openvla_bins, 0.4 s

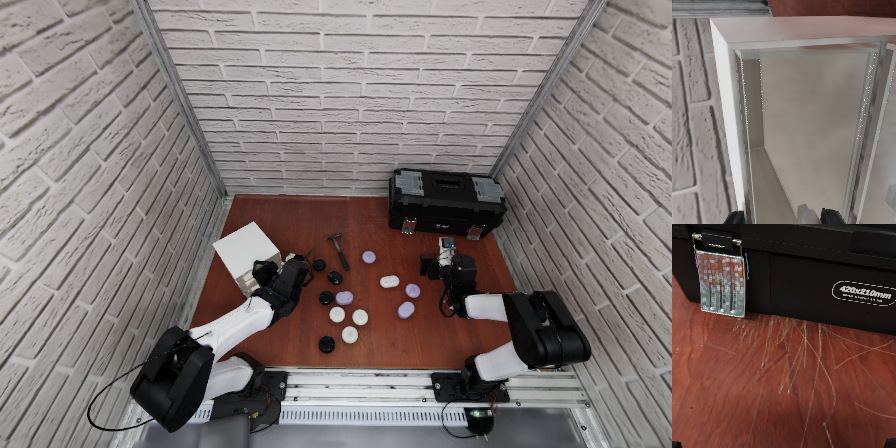R 350 113 943, -4 -44 90, 100 -7 1, 88. L -236 137 834, -62 -34 71, 21 80 56, 33. Camera 877, 2 -63 -78

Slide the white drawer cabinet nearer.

128 128 128 128 128 128 255 138 136 122 129 121 121 63
